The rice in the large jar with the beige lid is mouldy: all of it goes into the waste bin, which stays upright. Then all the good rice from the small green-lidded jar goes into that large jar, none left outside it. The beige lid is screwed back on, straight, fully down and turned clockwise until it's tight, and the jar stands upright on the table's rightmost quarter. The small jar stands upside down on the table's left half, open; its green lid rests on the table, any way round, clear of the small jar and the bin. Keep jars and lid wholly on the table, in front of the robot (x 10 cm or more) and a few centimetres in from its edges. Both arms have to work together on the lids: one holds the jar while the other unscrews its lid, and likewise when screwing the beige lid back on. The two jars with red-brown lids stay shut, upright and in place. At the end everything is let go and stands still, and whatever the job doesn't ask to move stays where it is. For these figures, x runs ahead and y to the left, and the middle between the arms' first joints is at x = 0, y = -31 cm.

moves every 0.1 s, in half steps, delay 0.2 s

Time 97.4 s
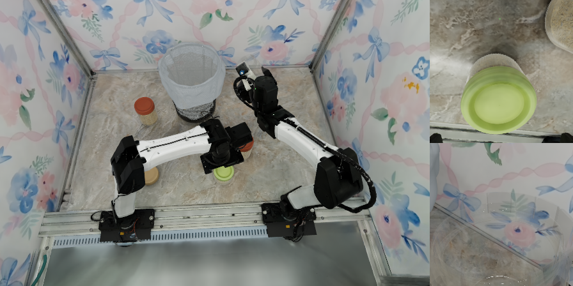C562 R534668410490520597582446520082 L509710336509600505595490530092

R484550490506446545490 L482530484493500514500
R480556488502444543490 L484520487495500509500
R479570484496440539490 L485518489495498509500
R478578480494438536490 L484518490495498509500
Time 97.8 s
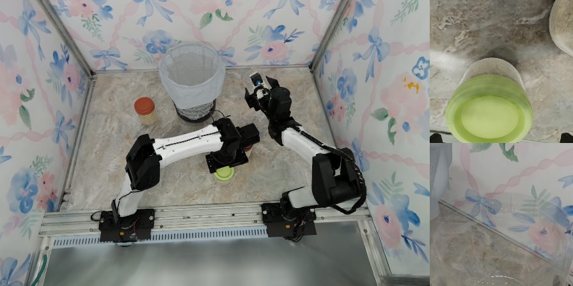C562 R539679411470516594586462534082 L511714337502600501595497530092

R480574473494436536490 L484518490495498507500
R480570467493434535490 L487516490495498507500
R482564460491432533490 L488520492497500505500
R486562455492430530490 L495520494
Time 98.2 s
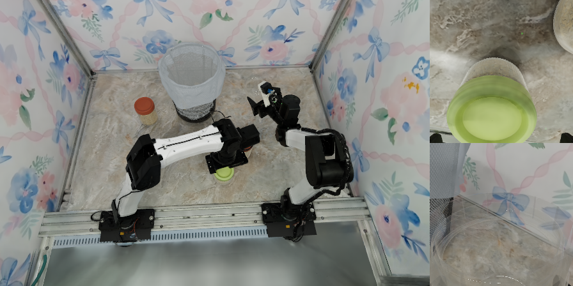C562 R542693411449515584582479553082 L510715336501600501595499530092

R489564449490430529490 L497532497
R494566445489430527490 L503540500
R493560448494438524490 L507534502
R495558450495446519490 L510528502
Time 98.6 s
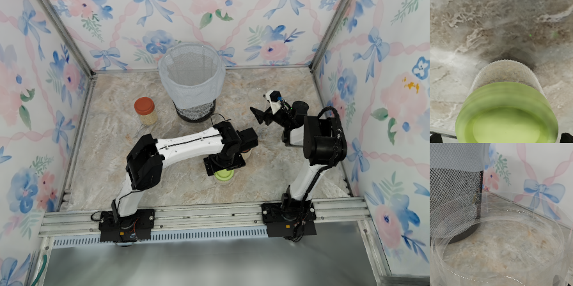C562 R544706409427511568568495573082 L508719335497600499595503530092

R488558455497458513490 L511516504
R485558463499470508490 L511510504
R486548470499480506490 L508506504500500497475
R488540476498486504490 L507506502500500497475
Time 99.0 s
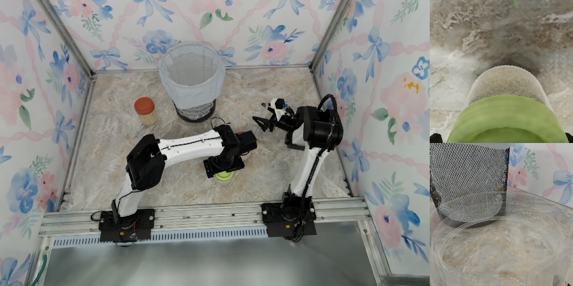C562 R546717405415506552552503585082 L508722335498600499595503530092

R489524481498488504490 L504496502502500499486
R492516484497490503490 L504488502502500499488
R493514485495492504514 L503466503502504496460
R492518484493492504511 L501444504503508495460
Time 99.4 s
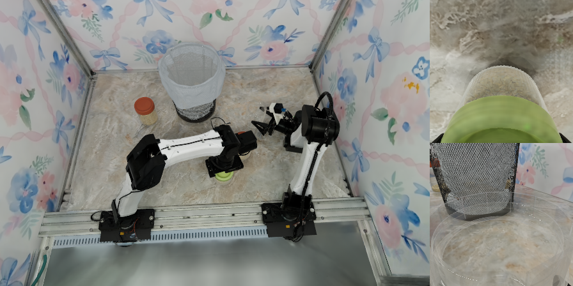C562 R545721404413504549549501587082 L509722335498600499595502530081

R494518484493492504509 L495432509507522489460
R496522483490492503500 L490426513511534483490
R509518477488494502500 L482424515515546477490
R524510475492496499500 L477420516519552473490
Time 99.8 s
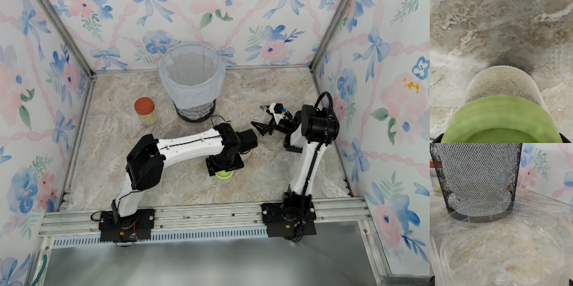C562 R544721403412503547547500588092 L509719335499600499596501526081

R540506469492498496500 L481424524522554471490
R545500463492496494500 L486430530522556471490
R549484456495496491500 L490436532524558469490
R551478449495494488500 L494438531524558469490
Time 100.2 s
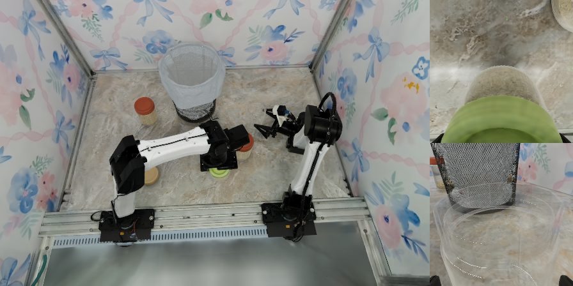C562 R549723401412505547548504588092 L504712335507600504600493503081

R536466434496494493500 L497438528524556469490
R518456425497494500500 L503436529524552469490
R502454425498494504500 L509440526522544471490
R483452423499492508500 L509444526521542472490
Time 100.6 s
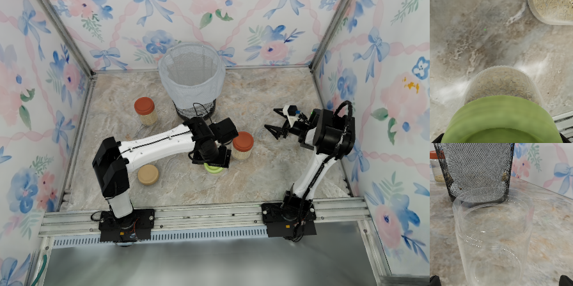C562 R559716397414510549550498587092 L500707337517598507596485478081

R471448425501490510500 L509444524521542472490
R467440429501490510500 L508444525521540472490
R458434434502488509500 L509438526524542469490
R449434436502488509500 L512434529526544468490
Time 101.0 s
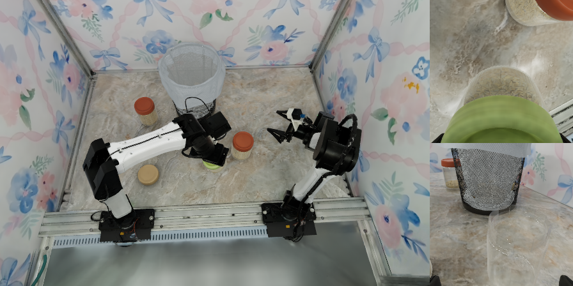C562 R558708388413508549549495587092 L499703340525596508590480460081

R450450443499488508500 L515436527526540468490
R443452444501486507500 L516434528527542467490
R442446447502484506500 L516434526527542467490
R449452451502486506500 L516436526526538468490
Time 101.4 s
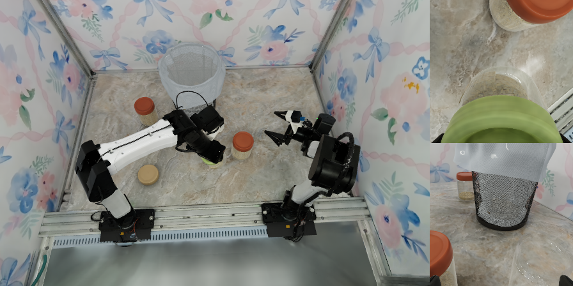C562 R552699380411505546546493589092 L498699342534594508580476444081

R449452451502488506500 L517432527530540467490
R448454447502488506500 L519430529531542466490
R452460452502490506500 L519432526530538467490
R453454453506492508500 L519430529531540466490
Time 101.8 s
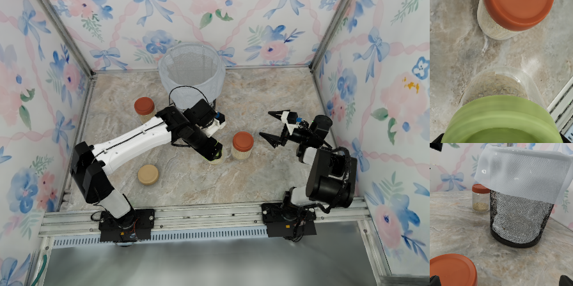C562 R544691373408502540539489591092 L498696345542591508568475431081

R452454452506492510500 L520426527533542465490
R457460458503494510500 L519428526531538466490
R457450455507492512500 L519422526535540463490
R456446453509492514500 L522416526536544462490
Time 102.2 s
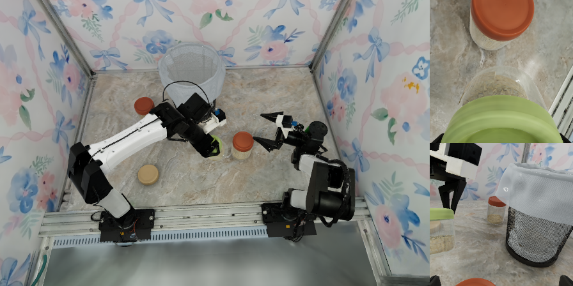C562 R536684365405497532532486594092 L497693348549587506554475420081

R460458458506494513500 L521418525535540463490
R454458463506496513500 L520412527539544462490
R447460471504498515500 L524404529543548458490
R447474487499500511500 L524396532547552456490
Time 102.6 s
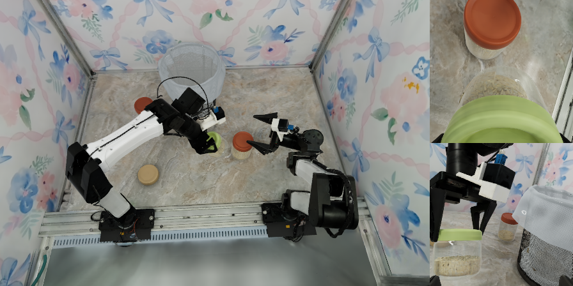C562 R529676358403491525526480595092 L497691350556583503539477411081

R457488507494506508500 L524396535548556455490
R477500522491510505500 L521398532549558456490
R491498523494512502500 L520406527546560459490
R498498520497510503500 L515416518543558461490
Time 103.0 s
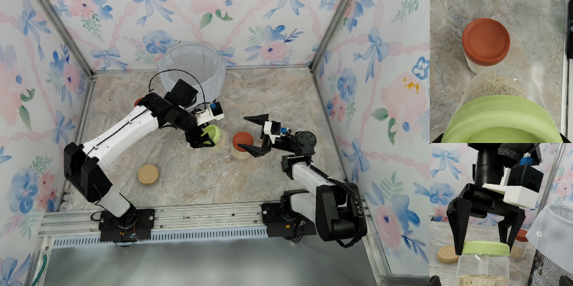C562 R520672353403486519521479595092 L497684354566576502518487403081

R499498514498508501500 L513420513539554462490
R499498508 L509426508533546465490
R498498507 L509428505530538467490
R498496504 L508432504528534468490
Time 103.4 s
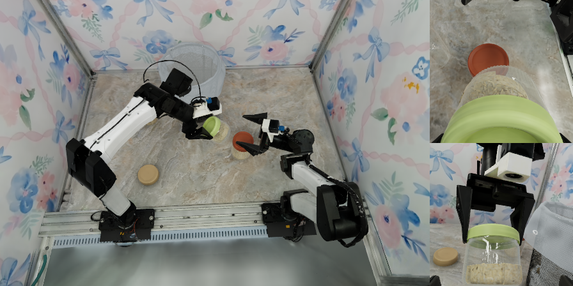C562 R520672355403486522525482595092 L497678358573568496495500400081

R500496503 L508434504527530470490
R500496500 L507434505526530468490
L507440505521524472490
L508442504519520473490
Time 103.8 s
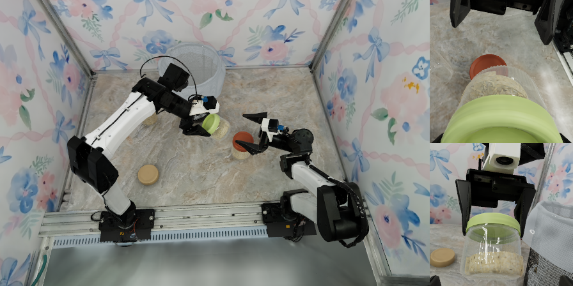C562 R520672356404486524526482595092 L497675359577564491482508402081

L507442502518518475490
L508444501516516476490
L508446504515512477490
L507452502513510478490
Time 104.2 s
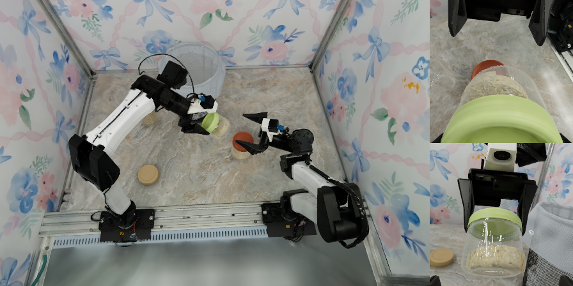C562 R520671356404486524527481595092 L496673359578561489476512404081

L507452502512508480490
L507454502512508480490
L507454502510508481490
L507456502511506483490
